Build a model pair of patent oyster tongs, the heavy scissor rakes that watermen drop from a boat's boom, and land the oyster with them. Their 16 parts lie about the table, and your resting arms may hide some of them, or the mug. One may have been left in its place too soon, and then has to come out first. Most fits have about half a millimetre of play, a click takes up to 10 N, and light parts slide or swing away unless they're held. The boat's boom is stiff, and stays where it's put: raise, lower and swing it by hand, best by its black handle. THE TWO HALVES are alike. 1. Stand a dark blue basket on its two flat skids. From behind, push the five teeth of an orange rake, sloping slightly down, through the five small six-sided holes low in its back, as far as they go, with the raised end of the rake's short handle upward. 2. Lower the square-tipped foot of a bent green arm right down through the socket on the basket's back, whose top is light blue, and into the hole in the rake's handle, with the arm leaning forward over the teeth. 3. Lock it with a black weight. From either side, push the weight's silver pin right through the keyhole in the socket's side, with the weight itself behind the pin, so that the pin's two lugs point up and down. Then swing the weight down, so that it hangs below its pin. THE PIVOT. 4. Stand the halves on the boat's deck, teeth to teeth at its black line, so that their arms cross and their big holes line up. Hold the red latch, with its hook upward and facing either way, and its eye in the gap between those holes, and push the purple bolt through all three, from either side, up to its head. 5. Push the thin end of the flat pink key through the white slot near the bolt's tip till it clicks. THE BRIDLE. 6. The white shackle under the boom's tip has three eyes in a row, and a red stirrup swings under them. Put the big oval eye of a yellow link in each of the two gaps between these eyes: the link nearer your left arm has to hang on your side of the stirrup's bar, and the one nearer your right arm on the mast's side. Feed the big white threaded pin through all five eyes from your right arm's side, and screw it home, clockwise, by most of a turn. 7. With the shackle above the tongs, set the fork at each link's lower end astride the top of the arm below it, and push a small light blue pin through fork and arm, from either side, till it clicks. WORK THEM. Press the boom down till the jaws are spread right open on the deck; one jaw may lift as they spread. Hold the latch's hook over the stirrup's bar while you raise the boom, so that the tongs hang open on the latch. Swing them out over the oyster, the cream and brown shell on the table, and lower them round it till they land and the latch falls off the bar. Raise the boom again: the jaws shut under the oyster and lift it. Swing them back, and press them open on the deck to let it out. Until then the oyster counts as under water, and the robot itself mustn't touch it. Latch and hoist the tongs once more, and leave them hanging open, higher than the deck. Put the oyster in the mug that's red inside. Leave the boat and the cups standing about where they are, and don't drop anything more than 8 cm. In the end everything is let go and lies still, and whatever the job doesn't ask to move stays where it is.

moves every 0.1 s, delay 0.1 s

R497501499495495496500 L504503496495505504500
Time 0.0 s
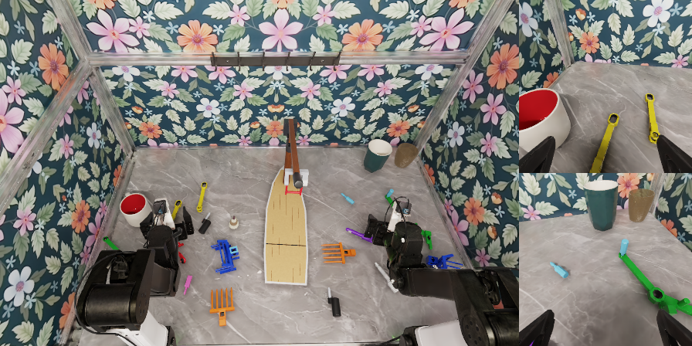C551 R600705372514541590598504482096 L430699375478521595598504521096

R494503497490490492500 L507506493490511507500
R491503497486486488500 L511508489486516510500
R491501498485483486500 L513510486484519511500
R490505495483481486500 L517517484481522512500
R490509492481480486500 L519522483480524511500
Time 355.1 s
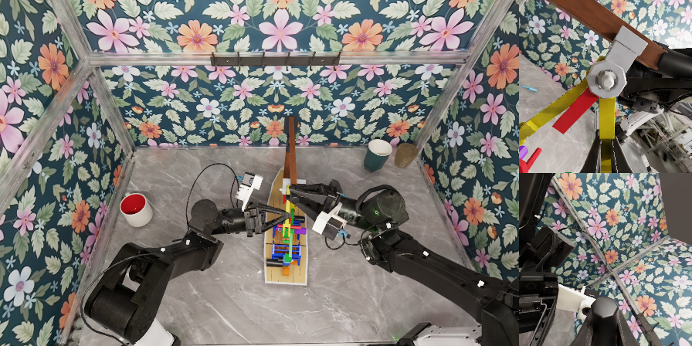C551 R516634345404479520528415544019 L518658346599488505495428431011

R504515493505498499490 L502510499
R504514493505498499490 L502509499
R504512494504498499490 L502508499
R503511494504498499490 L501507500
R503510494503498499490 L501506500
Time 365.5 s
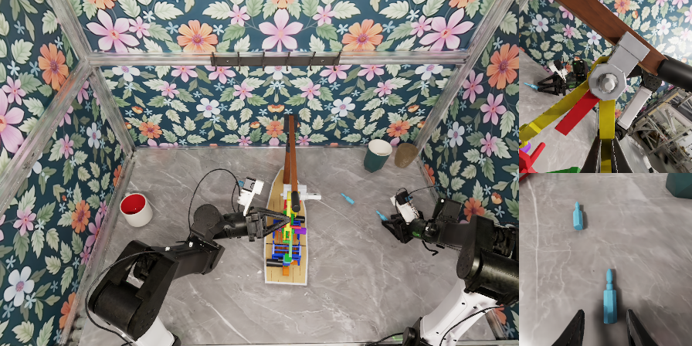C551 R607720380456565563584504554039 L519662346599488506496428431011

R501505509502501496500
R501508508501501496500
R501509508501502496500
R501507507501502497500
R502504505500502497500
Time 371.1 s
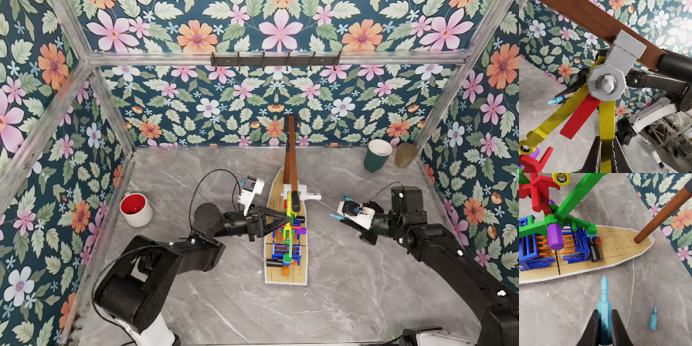C551 R557686360435559548534466588012 L519662347599488504495435424011

R479487477506490497490
R478487477506490497490
R472484473507488496490
R480486480506491497490
R483484483507492498490
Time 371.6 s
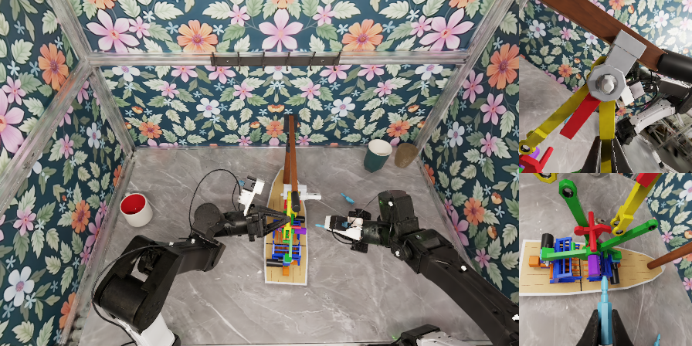C551 R546680350429558541517458589012 L519662347599488504495435424011

R485485486507493498490
R482484483507492498490
R482485488506494499490
R485488494505497500490
R487492498504499500490
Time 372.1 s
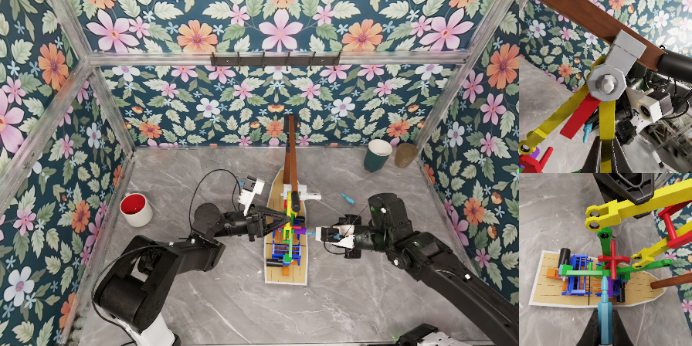C551 R538676343426557536506453588012 L519662347599488504495435424011

R492493501503501500490
R492493504503502501490
R492493506503502502490
R490493506502502502490
R489493506502502502490
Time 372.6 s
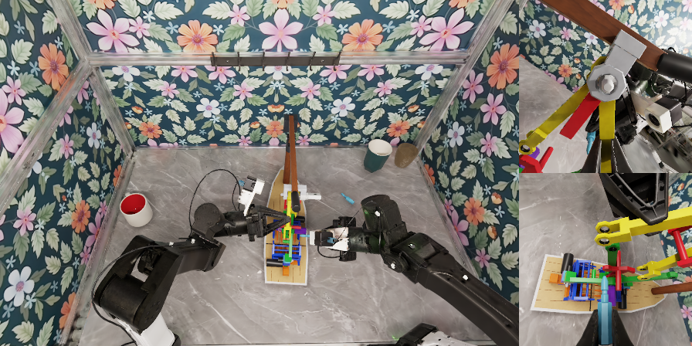C551 R535676342426558535504451587012 L519662347599488504495435424011

R489492507502502502490
R491492507502502502490
R494492507502502502490
R496492505502502502490
R497492504503502503490
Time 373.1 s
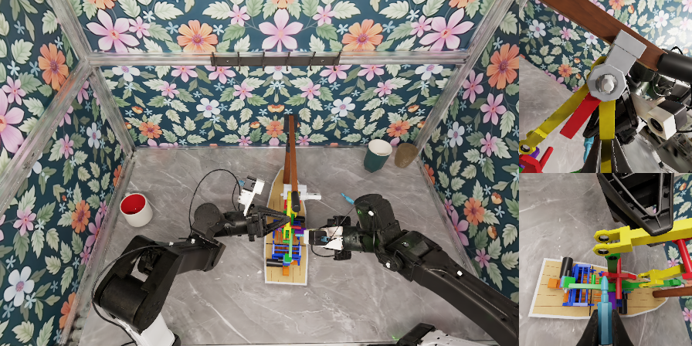C551 R532676342427558535504452587012 L519662347599488504495435424011

R497492504503502503490
R498493504503501503490
R499494503
R499496501
hold
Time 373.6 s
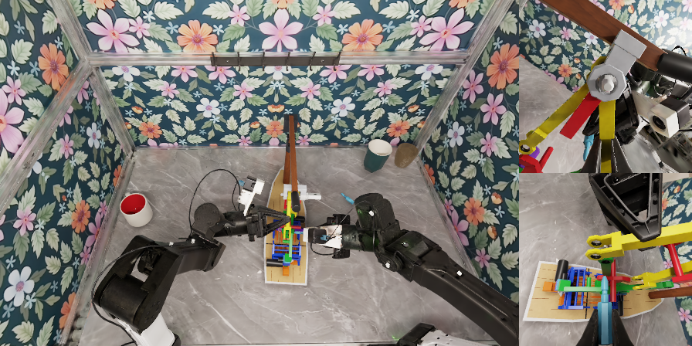C551 R531675344426556537505450586012 L519662347599488504495435425011

hold
hold
hold
hold
R501502499
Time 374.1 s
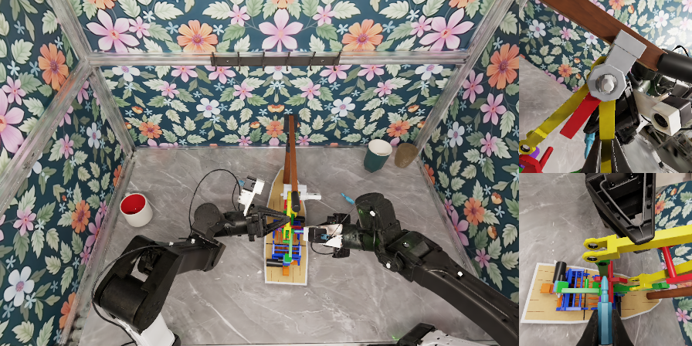C551 R531674344426555538506449586012 L519662347599488504495435425011

R501503499
R501503499
R501503499 L500500501503500500490
R501503499 L501501502505500500490
R500502500 L501502503508500500490
L501502503509500500490
L501501505510500499490
L502500505510500499490
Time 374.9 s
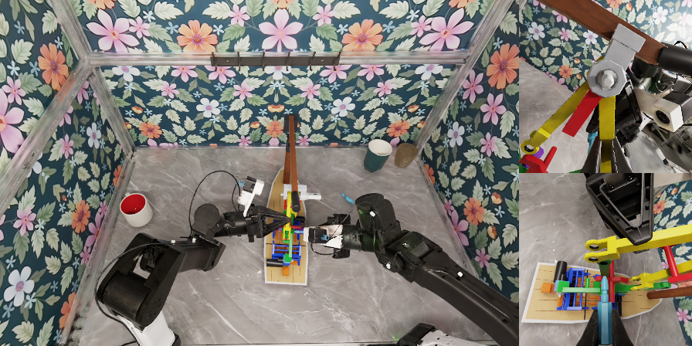C551 R531674344426555538506449586012 L519663347599487503495438422011

L502500506511500499490
L502499506511499499490
L502499506511499499490
L502499506511499499490
L502498505508500500490
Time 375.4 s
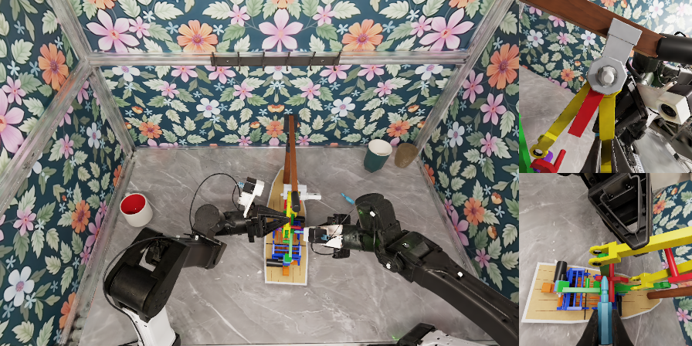C551 R531674344426555538506449586012 L519665348599486502494447415011

L501497504506500500490
L501497504504500500490
L502497503504500500490
L502497503504500500490
L502497503
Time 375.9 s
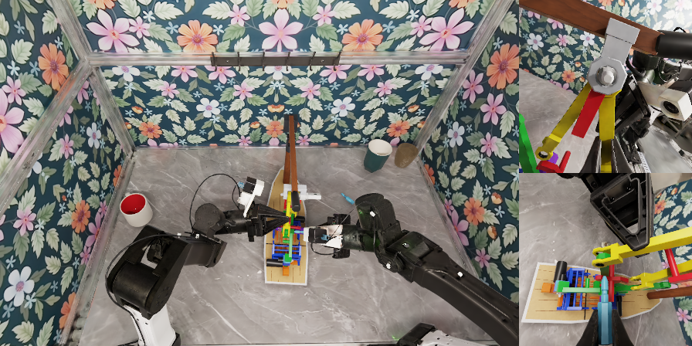C551 R531674344426555538506449586012 L519665349599486501494451413011

L501498503
L500499502
hold
hold
hold
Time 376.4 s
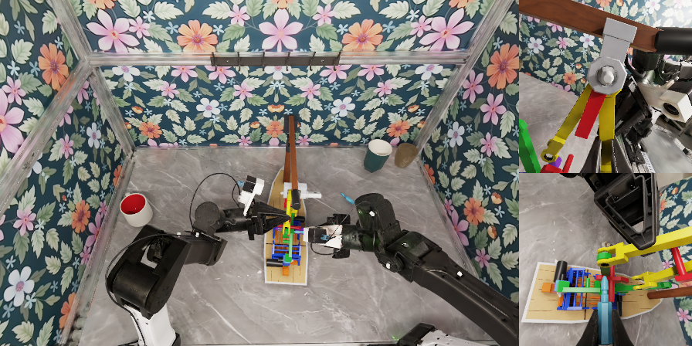C551 R531675344426556538506450586012 L519664349599486501494454412011

R498499499500501500490
R496499499
R494498499500503500490
R492498500501504500490
R495498502501505500490
R498498504501505500490
R501499505500504500490
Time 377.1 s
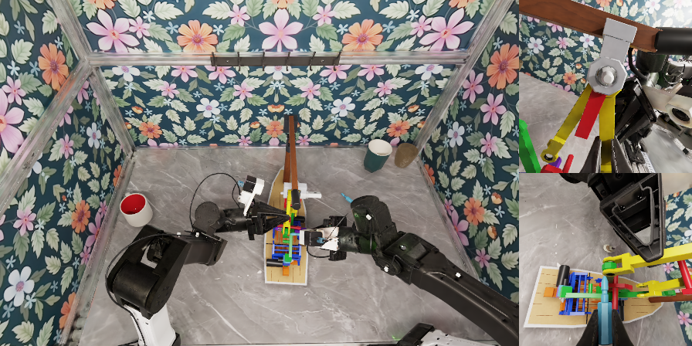C551 R529674342426556538505449586012 L519664349599486501494454412011

R501499504500504500490
R500499503500503500490
R500498503500503500490
R500499503
R500498502
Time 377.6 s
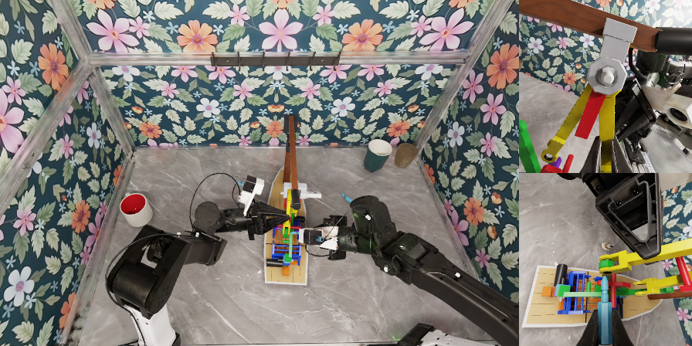C551 R529675343427556539507449586012 L519664349599486501494454412011

R500498501
R500498501
R499498500
R499498500
R499498500
R500498500
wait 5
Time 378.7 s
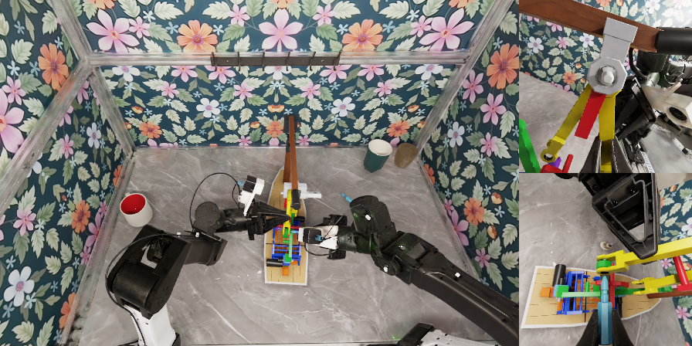C551 R529674343427556540508449586012 L519664349599486500494453412011

hold
R499500500
R499499499501499500490
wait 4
R498500500
R497500500
R496500500
R495500501
R495501502
R495501502
R496501502
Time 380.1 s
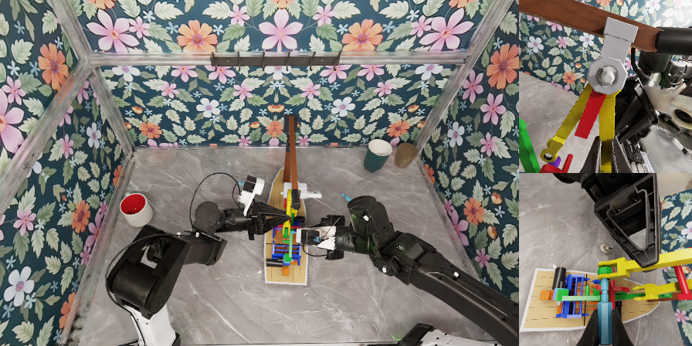C551 R528674343427555540507448585012 L519664349599486500494453412011

R498501501
R498501501
R499501501
R499501501
hold
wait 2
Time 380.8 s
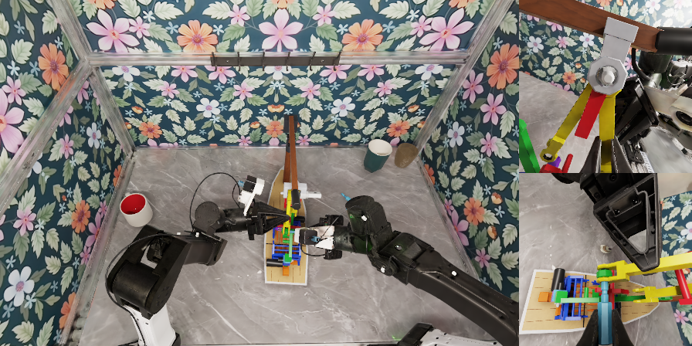C551 R527674343427555540507448585012 L519664349599486500494453412011

hold
hold
R498500501 L501501500
R495500501 L502501500
R493500501 L503501500
R492500501 L503501500
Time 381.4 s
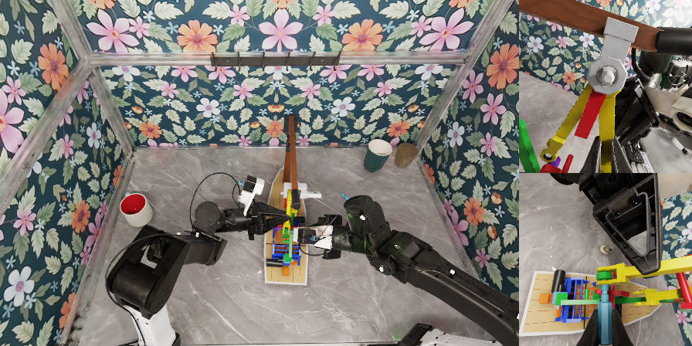C551 R526674343427556540507449585012 L519664349599486500494453412011

R492501501 L503501500
R491501501 L503500500
R491501501 L503500500
R491500501 L503500500
R494501501 L502500500
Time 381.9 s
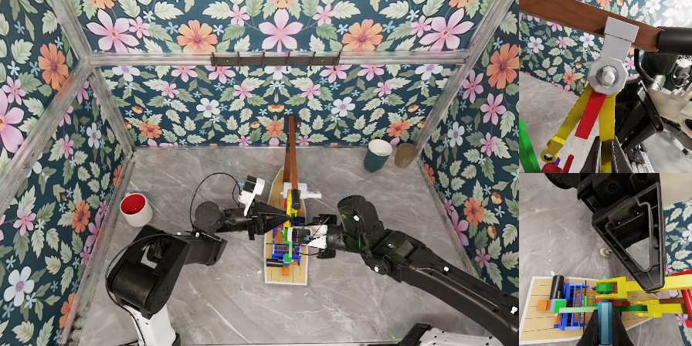C551 R523674344427556540508448585012 L519664349599486501494453412011

R496501501
R496500500
R496500500
R496500500
R496501500
R496500500
R496501500
R496501500
R496501500
R496500500
R496501500
R496500500
R497500500 L500500500
R499501500 L499500500
R499500500500500501514 L499500500499500500514
R499500500500500501512 L499500500499500500512
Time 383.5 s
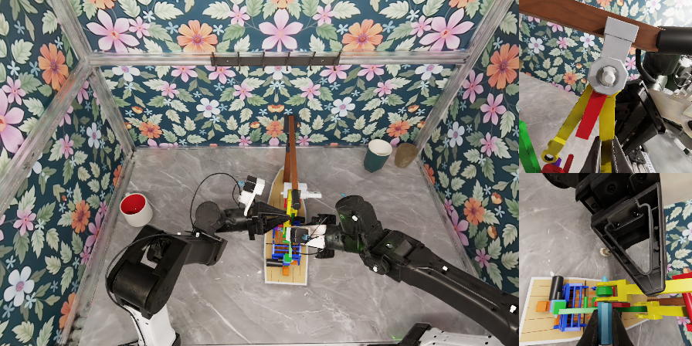C551 R522674344428556541508449585012 L519664349599486501494454412012

R499500500500500501510 L499500500499500500510
L496499502
R502501499 L495498503
R503502499 L496498502
R503502499 L497498501
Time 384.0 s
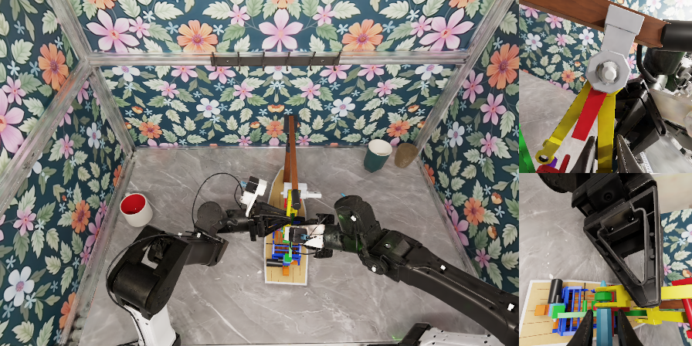C551 R521674344427555541508448585023 L520665349599487500493452413022

R503502499 L497498501
R516502499 L489500501494499501500
R528502499 L483502501487499503500
R527502498 L484503499487500504500
R526503495 L485507496484502505500
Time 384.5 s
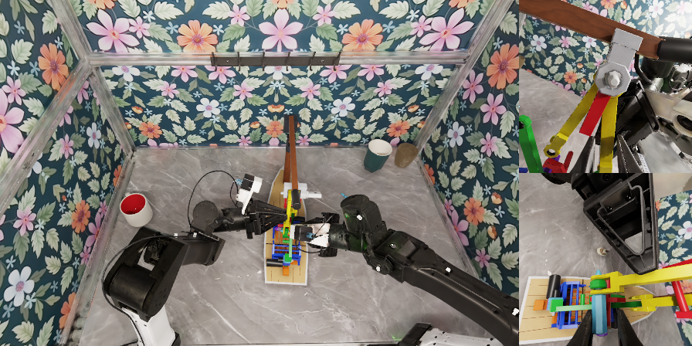C551 R526673345427554542511448585023 L517663350599487503496448414022

R521506494499496497500 L488511495483503506500
R523509495499497497500 L488514495482503506500
R520509493499497497500 L490513495484502506500
R514509491498496497500 L493513494487503505500
R508508492498496498500 L493513494487503505500
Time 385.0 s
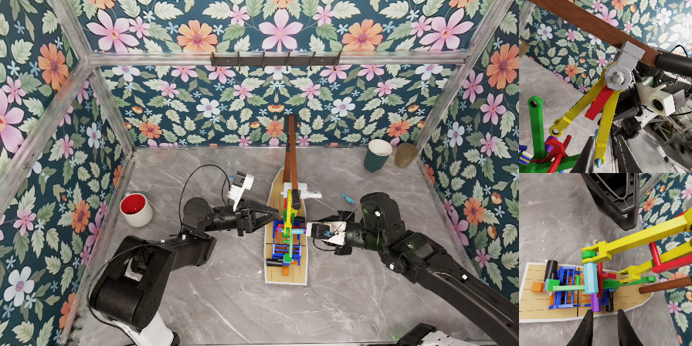C551 R534672346427553543511447584023 L512663350599491505498437423022

R504508493498497498500 L492513495487502505500
R503508494498497498500 L490513495486502505500
R503508494498498498500 L490511495486502504500
R503508495498498498500 L490512495486503504500
R503507496 L492513494487503504500
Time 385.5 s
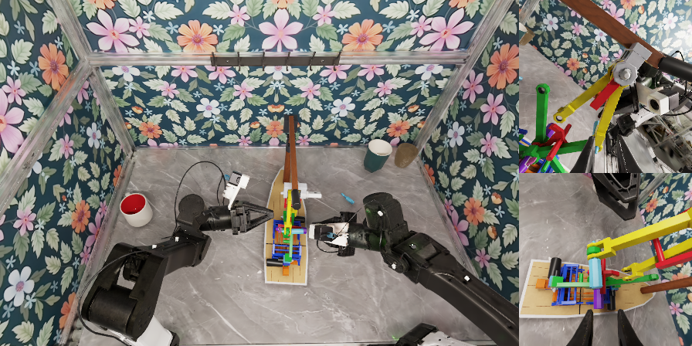C551 R535673345427554541509448585023 L509663350600495506500428430022

R502504498 L495512494490503503500
R501501498 L498510493493503503500
L499509494495502502500
L499509494496502502500
L499508494497502502500
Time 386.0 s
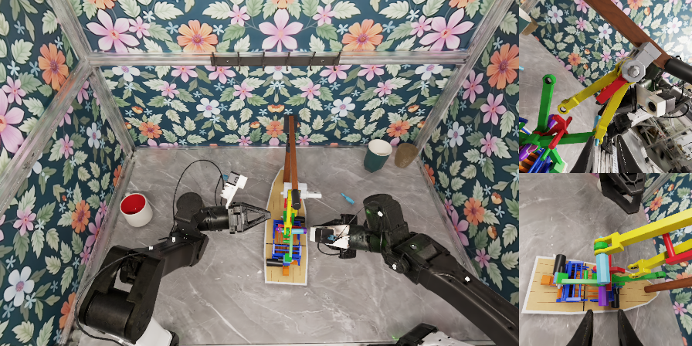C551 R535674344427555540508449585023 L507664350600497506501423436022

L499507495498502501500
L500504497
L500502499
hold
hold
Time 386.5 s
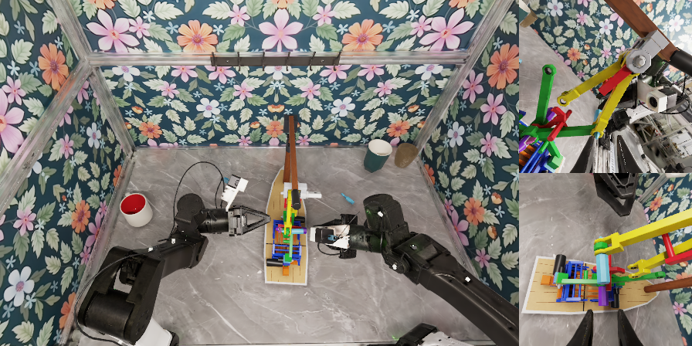C551 R535674344427555540508448585023 L507666349600498504501421438022

hold
R510505510498503501500 L499500503506500500500
R521510520496507502500 L498500505512500501500
R528515526494509502500 L497501507515501501500
R528518528493508503500 L498501509518501501500
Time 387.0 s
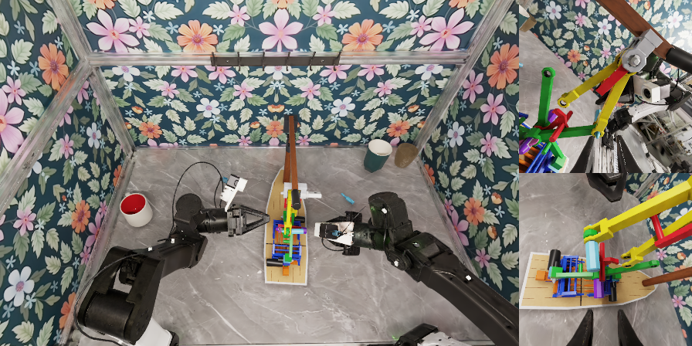C551 R540675347429556543513451586023 L507666349600498504501426433022

R526517527494507504500 L500500510519502501500
R525515527495506505500 L501498510520502501500
R523515527495506505500 L503497509521502501500
R523516529495506505500 L504498509521502501500
R522515529495507505500 L504500510519502501500
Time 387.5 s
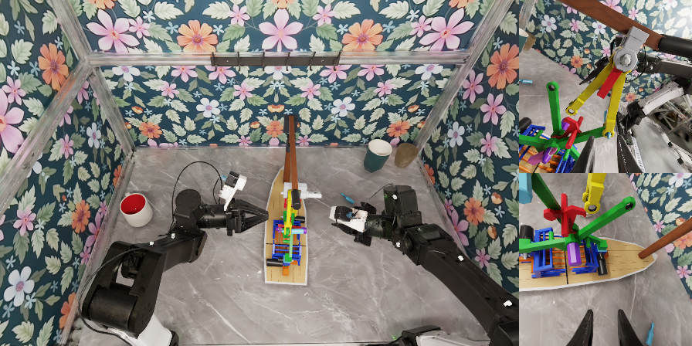C551 R552682357433558546526460588023 L506666351600499502501441419022

R523514531496508506500 L506501510518502501514
R522511533497508506500 L507501510518502501514
R522510535497509507500 L508501509518502501508
R522510536497510507514 L511501508518502501500
R522510538497510507514 L513502508518502500500
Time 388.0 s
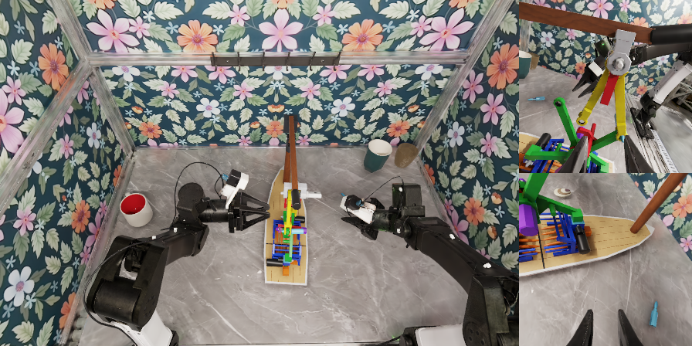C551 R564693369436560549540472587026 L507665354600499500500465406035

R521511537497510507508 L514502508518502500500
R521513538496511507500 L516503508518502500500
R521515537496512508500 L517501507519502500500
R520516537496512508500 L518500508518502500500
R520518538496513508500 L520502508518501500500
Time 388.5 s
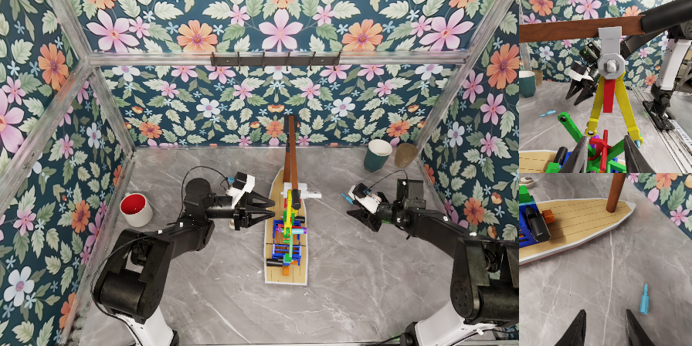C551 R573702380440560552554483582036 L511666356600499496496488401035

R519518537496513508500 L520503509517501500500
R517517535496513508500 L519504509515500501500
R513511527498510506500 L515503509511499501500
R511509524499509505500 L511503508506498501500
R510508522499509504500 L507504508
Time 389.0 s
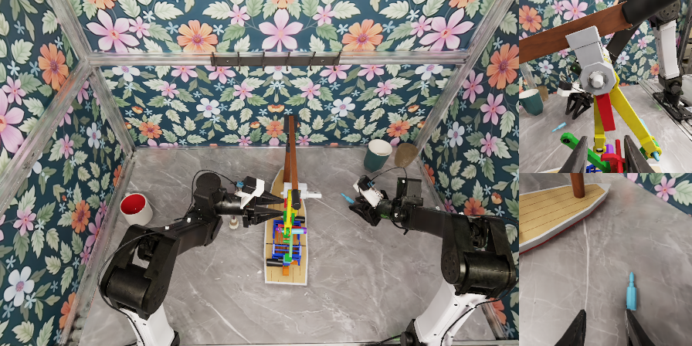C551 R578711390442560556566494575036 L516665357600500493493509401035

R510509522499509503500 L506504507
R510510520499508503500 L506503506
R510508518499507502500 L506502506
R510507517499507502500 L506502506
R510506516499507501500 L505502505
